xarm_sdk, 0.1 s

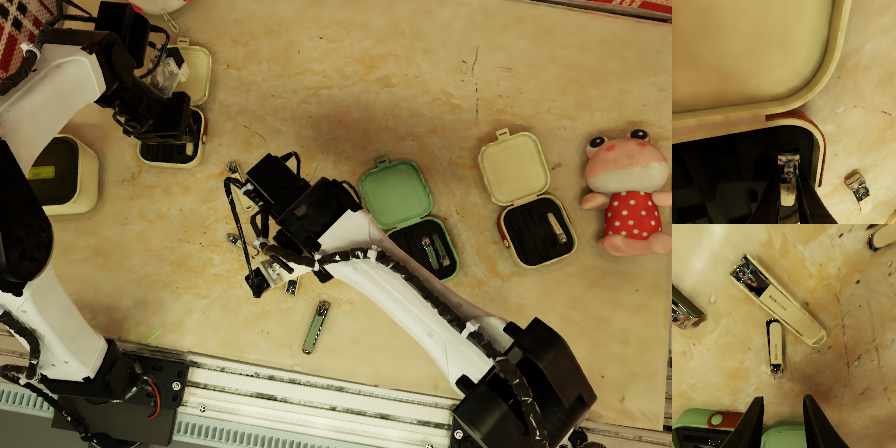R 242 28 58, 2 -2 -100, 74 67 1, 27. L 393 288 24, 0 -27 -96, 8 -96 27, 11. Camera 153 -4 750, 18 3 -98, 16 -99 0
right.set_servo_cartesian([241.7, 27.7, 57.6, 179.6, 1.5, 131.9])
right.set_gripper_position(262)
left.set_servo_cartesian([393.4, 288.2, 23.6, 164.3, 1.5, 4.6])
left.set_gripper_position(104)

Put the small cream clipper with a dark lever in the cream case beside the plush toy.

right.set_servo_cartesian([233.4, 29.4, 55.7, 180.5, 0.2, 133.4])
right.set_gripper_position(269)
left.set_servo_cartesian([393.9, 289.8, 18.7, 165.0, 1.5, 4.5])
left.set_gripper_position(1)
